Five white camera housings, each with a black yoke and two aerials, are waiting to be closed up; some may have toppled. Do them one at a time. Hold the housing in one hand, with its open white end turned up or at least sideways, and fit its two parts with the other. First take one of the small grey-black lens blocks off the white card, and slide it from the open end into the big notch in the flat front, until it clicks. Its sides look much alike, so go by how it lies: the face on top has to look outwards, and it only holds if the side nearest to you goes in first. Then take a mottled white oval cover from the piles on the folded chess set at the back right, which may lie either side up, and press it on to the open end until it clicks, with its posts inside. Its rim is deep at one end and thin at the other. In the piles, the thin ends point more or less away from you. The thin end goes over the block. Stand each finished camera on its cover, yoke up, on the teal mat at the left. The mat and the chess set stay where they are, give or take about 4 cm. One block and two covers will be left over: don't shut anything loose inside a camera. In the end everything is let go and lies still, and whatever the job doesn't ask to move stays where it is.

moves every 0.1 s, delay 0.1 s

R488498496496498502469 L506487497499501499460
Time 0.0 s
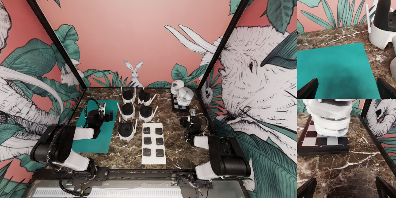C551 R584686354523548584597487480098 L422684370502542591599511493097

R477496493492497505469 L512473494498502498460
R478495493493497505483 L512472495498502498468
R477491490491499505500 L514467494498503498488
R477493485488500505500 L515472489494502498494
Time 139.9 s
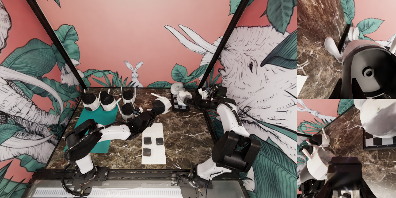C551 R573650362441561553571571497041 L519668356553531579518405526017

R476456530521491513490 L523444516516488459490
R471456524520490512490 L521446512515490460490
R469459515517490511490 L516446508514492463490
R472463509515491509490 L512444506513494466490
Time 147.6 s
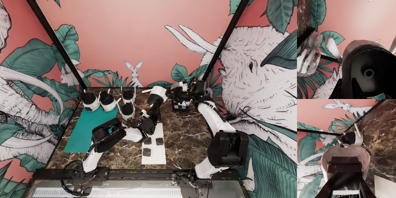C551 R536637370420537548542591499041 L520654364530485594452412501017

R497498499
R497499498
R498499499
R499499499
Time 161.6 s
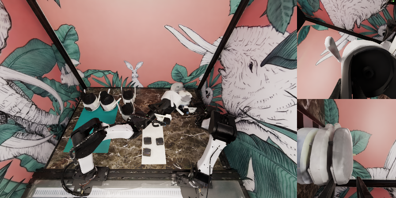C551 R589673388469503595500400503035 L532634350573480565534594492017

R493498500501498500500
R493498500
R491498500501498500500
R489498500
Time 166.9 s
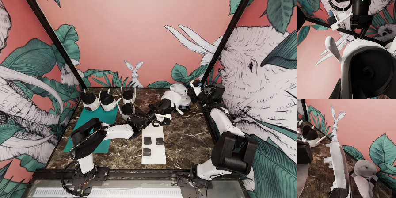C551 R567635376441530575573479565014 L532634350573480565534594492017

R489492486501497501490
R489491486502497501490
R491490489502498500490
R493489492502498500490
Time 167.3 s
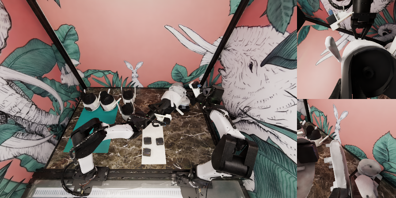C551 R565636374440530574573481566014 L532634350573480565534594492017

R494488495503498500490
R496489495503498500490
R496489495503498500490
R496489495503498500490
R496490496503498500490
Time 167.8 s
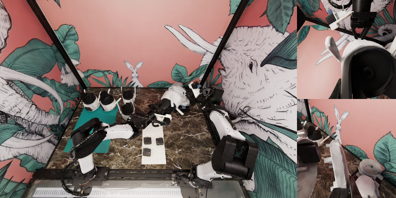C551 R564635373440530574572481566014 L532634350573480565534594492017

R497492497
R497496498
R498498499
hold
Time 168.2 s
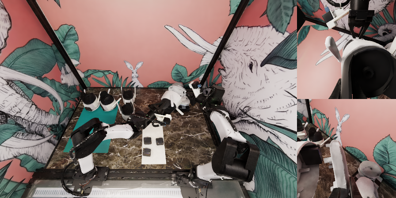C551 R564633372439529574572480567014 L532634350573480565534594492017

hold
hold
hold
hold
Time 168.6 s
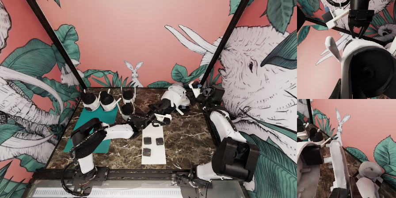C551 R563633372439528574571480567014 L532634350573480565534594492017

R494499502501500498490 L498499503499497499490
R487499504502500497490 L495498506499495498490
R483499506502500496490 L492497508498494497490
R486499507503502495490 L491497509498493496490
R493499507503503495490 L492496507498494496490
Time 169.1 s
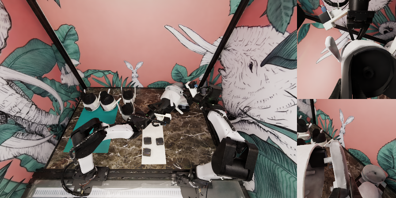C551 R558633372436528572569479569014 L531634351571480568535593492017

R496499507503504495490 L492496507498494495490
R498499506503503496490 L493496506498495496490
R497499505503503496490 L493496505499495496490
R498499505503503496490 L494496505499496496490
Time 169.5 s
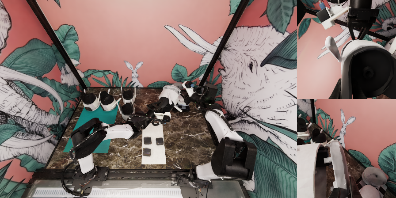C551 R554633373437529572568476569014 L529634353566479572537593492017

R497500503502502497490 L495496504499497496490
R497500502501501497490 L495497504499497497490
R498501502501501497490 L496498503499497498490
R501501502501501497490 L497498503
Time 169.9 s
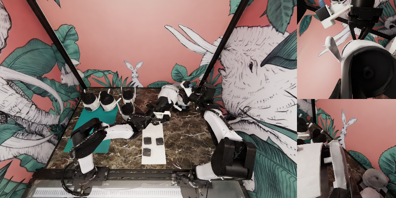C551 R552633373437529572567475569014 L528634354564479574539592493017

R503500502501502497490 L498498502
R503500502501502498490 L499498501
R503500502 L499498501
R503500502 L500498501
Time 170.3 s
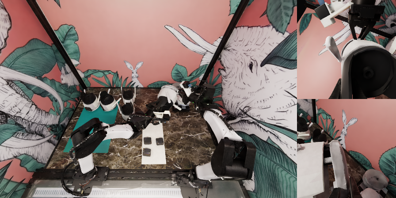C551 R551633373437529572567474570014 L528634355563479575539592493017

R503500502 L500497500
R502500501 L500498500
L500498500
L500497500
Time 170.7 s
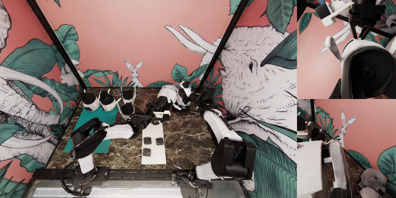C551 R552633374438529573568473568014 L527634355562479575540592493017

L500498500
L500498500
L500498500
L500498500
L500498500
L500498500
L500498500
L500498500
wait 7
R498501500 L499497500501500498490
R497501499499499501490 L498496501
R494501499 L497496502500498497490
R492502498499498500490 L496498503500497498490
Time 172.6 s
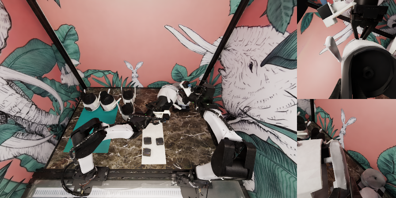C551 R552633374438529573567472568014 L527633355562477575541591494017

R489502498 L496499504499496498490
R488502499499498499490 L495500505499496498490
R483506493496495501490 L492498506499494498490
R478511487493491503490 L491495507500492497490
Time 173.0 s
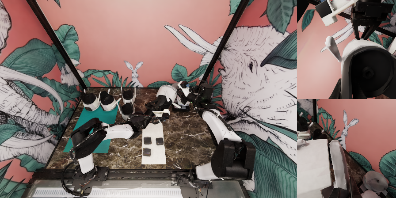C551 R549632373437529572566471570014 L526632356559477577543590495017

R472513480490487505490 L490493507501491497490
R466516474487483507490 L488490508501488496490
R462517469484481509490 L486489509501487495490
R458519465482480511490 L484487509501487494490
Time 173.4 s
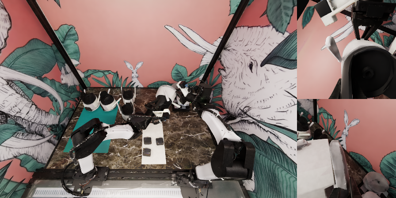C551 R547632373436529571565471570014 L525632356556477580544590495017

R461518466485480509490 L485488509500488494490
R462517467488479506490 L486488508500489494490
R463517467490479504490 L487489510500490495490
R465517468492478503490 L488490511501492496490
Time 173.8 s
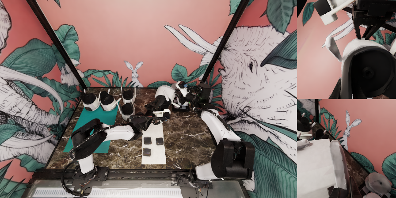C551 R546633373436530570565472571014 L524632356552477582545589496017

R469516468491479504490 L489489515502497497490
R473516469490480505490 L489489519503501497490
R475515469489481507490 L488488522503504497490
R476515469487481508490 L488488523503506497490
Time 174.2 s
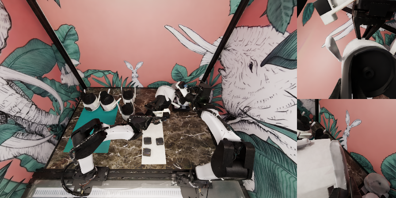C551 R546632373436530571564470571014 L524632357555477581545589495017

R474515468485482510490 L487488521504504497490
R473516468484482511490 L487487518505501498490
R470516467483481512490 L487486515505496499490
R468516467482481512490 L488487512506493500490
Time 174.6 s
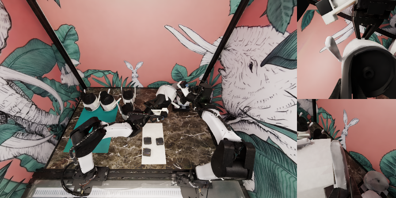C551 R548632373437529572567472569014 L525632358562476575543590493017

R465517466484480511490 L488487509504489499490
R462517466485479510490 L488488507503486497490
R460517466485479509490 L487488504501483496490
R461517466486479509490 L487488505501484496490
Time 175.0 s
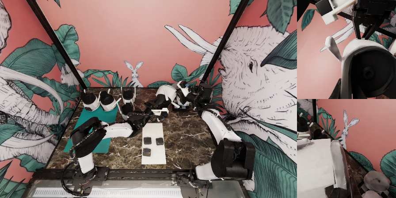C551 R547632373437529572566473570014 L525632358559476577544590494017

R463517467487479507490 L487489506501487496490
R464517467489479505490 L488489508500489495490
R464517468489479505490 L488489509501490496490
R464517468488479506490 L488489509501490496490
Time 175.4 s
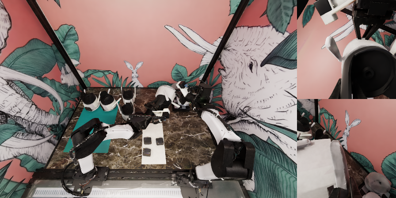C551 R546632373436529571565472571014 L524632357555477580544589495017

R465517468488480506490 L488489510501491496490
R465517468488480506490 L488489510501491496490
R465517468488480506490 L488489511502491496490
R465517468488480506490 L488489511502492496490
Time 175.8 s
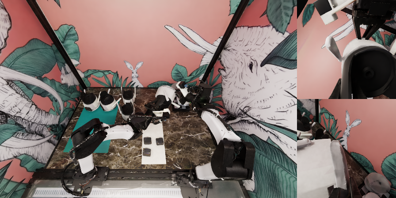C551 R546632373435530570564471571014 L524632356554477581545589495017

R465517468488480507490 L488489511502492496490
R465517469488480507490 L488489511502492496490
R475513477490486505514 L491491509502495498490
R484510485493491504511 L495494506502498499490
R493507492495495503509 L498496504502501500490
R501504500497500502500 L502499502502504501490
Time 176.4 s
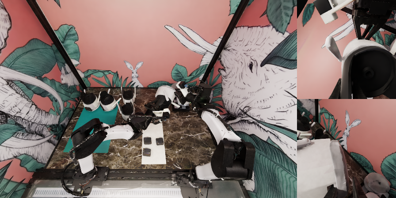C551 R546632373436529571564471571023 L524632357554477581545589496017

R510501489497500501500 L502499502502504501490
R520497478496500501500 L504499500502504501490
R518497477497499501500 L505499497501503501490
R520497471495500502500 L505499497501503501490
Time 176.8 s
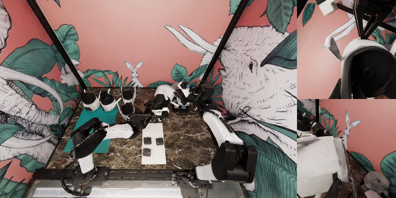C551 R549630370436529571565471570023 L523632358554477581544590496017

R517501467491500502500 L505499497
R519503462488501503500 L505499497
R512505463483505503500 L492495502496500498490
R501510465478507503500 L478491508491496496490
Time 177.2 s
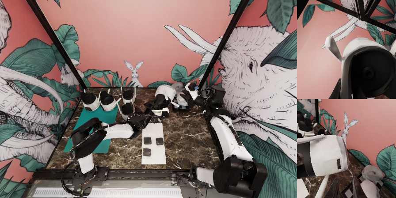C551 R556625360438531572567473569023 L524632358555477580544590496017

R492518473475509502500 L464488511487493494490
R489522481474510501500 L455488513485491493490
R491520487476511501500 L455498512483490494490
R498516492482510500500 L469515510484493498490
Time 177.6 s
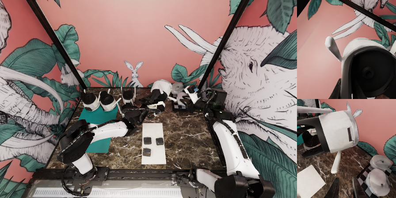C551 R553628352441543569571486569023 L514621360550476583553584493017

R500513493485510500500 L476527508484494501490
R499511494488509499500 L481533506484495502490
R497508495489507499500 L480531505485494502490
R498506496491506499500 L479522505488494501490
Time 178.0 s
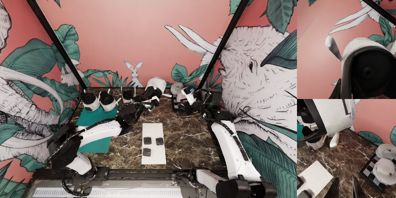C551 R550632349446553566575494566023 L506620362545482588557581487017

R500505498492506499500 L480516504490494500490
R500505498493506500500 L482516504491495500490
R500504498494505500500 L484518503492495501490
R500502499495505500500 L486520503492496501490
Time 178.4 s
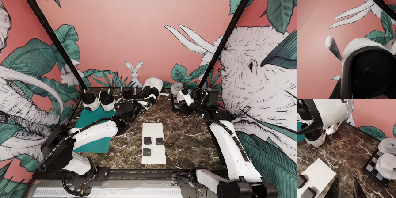C551 R549634348449558564577498563023 L502619363541486590560578485017

R500502499495504500500 L486521503492496502490
R499501499495504500500 L486520503492496502490
R500500500496503500500 L489519502493496502490
R501499501497503500500 L492519502494497502490
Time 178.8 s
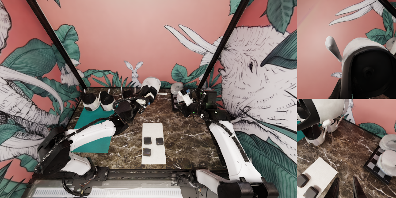C551 R548635347451560563579499562023 L499619363540488591561577484017

R502499501498502500500 L494520502494497502490
R502499501 L495521502494497503490
R501498502 L495520502495497503490
R501499502 L495519501495497503490
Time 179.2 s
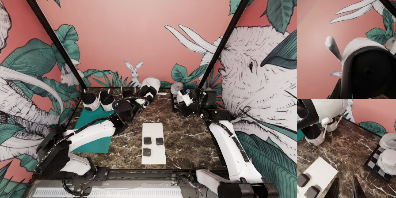C551 R548635347452561563579500561023 L498619363539489591562577483017

R501501502 L496516501496498502490
R500504501 L497511501497498502490
R500504501 L498504501
R500503501
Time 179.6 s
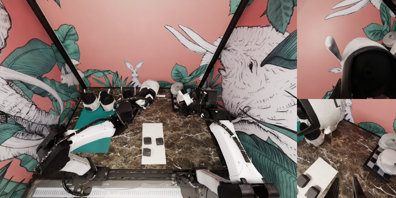C551 R549634347452561563580500560023 L497624364538494592560578481017

R500502501
hold
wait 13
R494506495496503498500 L485495499497498496490
R487512491491505497500 L470492499494495493490
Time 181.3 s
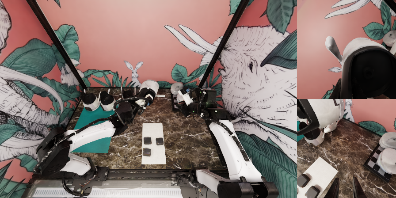C551 R549635347452562563580501560023 L497624364537494593560577481017

R483518486487507496500 L458490498491492491490
R491515489488507497500 L468497498491494493490
R493517489487509496500 L470506497489494494490
R491520488486510495500 L470515498486495495490
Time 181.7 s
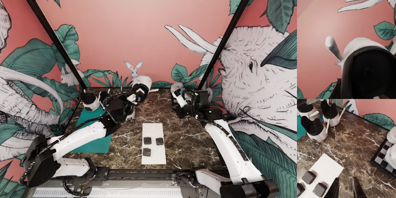C551 R542639344455569557581503559023 L484615363529492595570570484017

R485524484485510495500 L463518497484494494490
R490520487487509496500 L470516497486495495490
R492521487487510495500 L470514495487495494490
R490522486486511495500 L470516494486495493490
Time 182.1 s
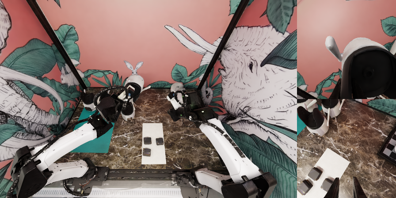C551 R536644339461577550584507554023 L472614362522499598577562484017

R483525482485510495500 L464517493484494492490
R489519486488509496500 L472515494487495494490
R490519486487510495500 L473515492487495493490
R488519485487511495500 L472516492486495493490
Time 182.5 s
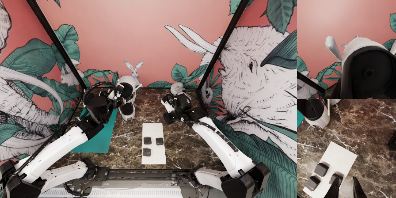C551 R530651335466585541587511549023 L460614359514506599583554485017

R481522482485511494500 L465515491485494491490
R488519485488509495500 L474511493488496493490
R490519485487511495500 L475509491488495492490
R489519483487512494500 L474509490487495491490
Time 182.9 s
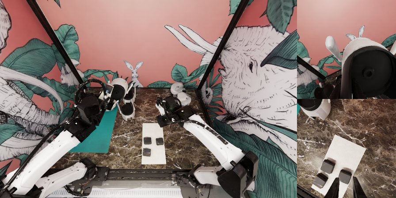C551 R522657330472591531589513543023 L448616357507515599588545487017

R484520480486512494500 L468511488486494490490
R481523476484512493500 L463513486485491490490
R483524475483514491500 L464515484484491490490
R486521478485514491500 L471517486484493491490
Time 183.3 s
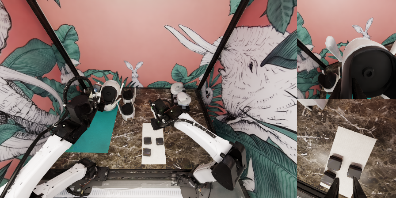C551 R515663324478596520593514534023 L435617353499524597593536492017

R486522476485515490500 L471522486482492491490
R487523474485516488500 L470525485481491490490
R490520477487514489500 L475523486483492491490
R491522478487514488500 L475524484482491491490
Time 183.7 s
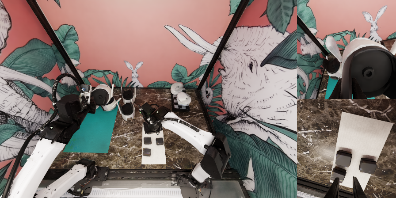C551 R506670318486599508597512522023 L423621348490537593596527500017

R494522478488515487500 L474525483482490491490
R497518481490512489500 L479522486484492492490
R502521484493509491500 L477525485483491491490
R508523489495507493500 L476529484481490490490
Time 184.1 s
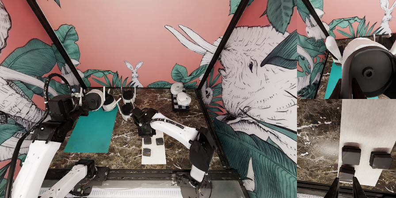C551 R501676313495600499599506512023 L412625343482548586598520510017

R509520492496505494500 L482525487483492491490
R509519493496503494500 L481528486482491491490
R508513494497501495500 L480531483480490490490
R508510494498501496500 L484526486483492491490
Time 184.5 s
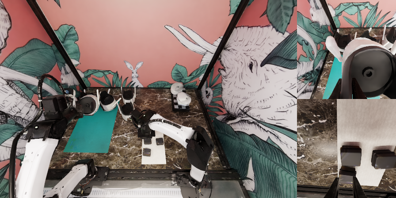C551 R501679312496600498600504507023 L404630338476560576597514519017

R509509493498500496500 L482528483482490490490
R509509493497500495500 L481530480481489488490
R508506494498500496500 L486526484484492489490
R505503496499500497500 L484529481482491488490
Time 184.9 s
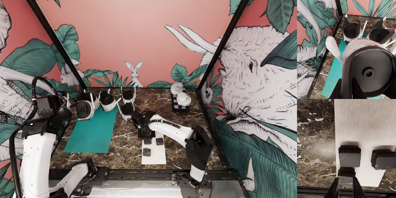C551 R501681312497600497600503507023 L395636333471570565594510531017

R505502496499500497500 L485531478481490487490
R505501498 L481535473479487484490
R504501499 L479537469477486483490
R503501500 L483539467477486481490
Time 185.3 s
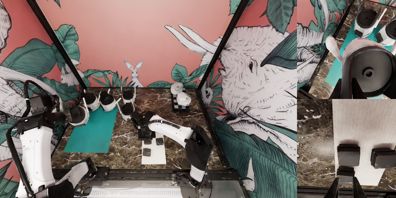C551 R502681311499600496600501507023 L386642327469580551589507545017

R502501500 L486539465477487480490
L497530474482492483490
L499530472483493482490
L499531470483492481490
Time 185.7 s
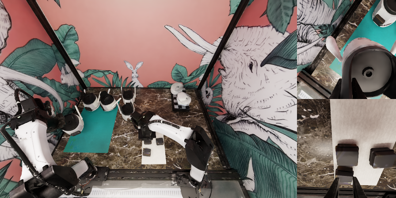C551 R503681311500600496600500507023 L377650319472590533581504559017

L500528473485494482490
L502535474484495482490
L507538476486497482490
L509539477486497482490
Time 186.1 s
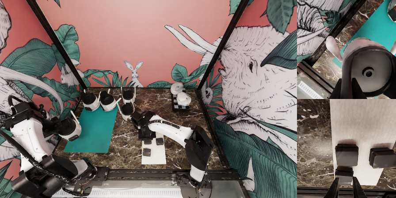C551 R503681311500600496600500507023 L372656313476594524574502567017

L513543480487500484490
L516541487490502486490
L517538490492503488490
L516532491493503489490
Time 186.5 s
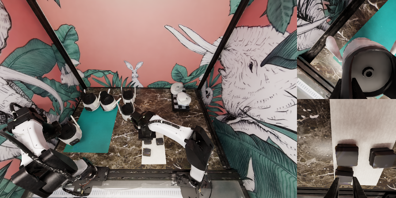C551 R503682311500600496600500507023 L371664309481597518571501570017

L516527491493503490490
L516524491493503490490
L517524490493503489490
L518524489493503489490
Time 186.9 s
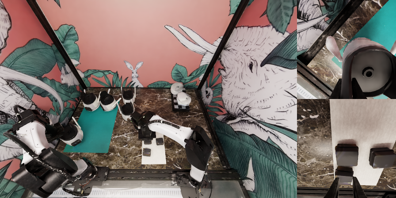C551 R503682311500600496600500507023 L371668310480596518571501570017

L518524489493503489490
L519525489492503489490
L519521489493503489490
L519518489493503489490
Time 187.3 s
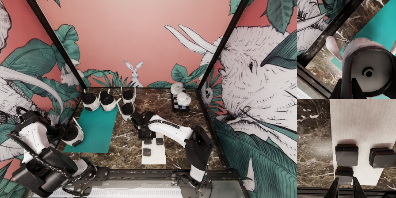C551 R503682311500600496600500507023 L370671310480596518571501570017

L519516489492503489490
L520516488492503489490
L520516488492503488490
L520516488492503488490
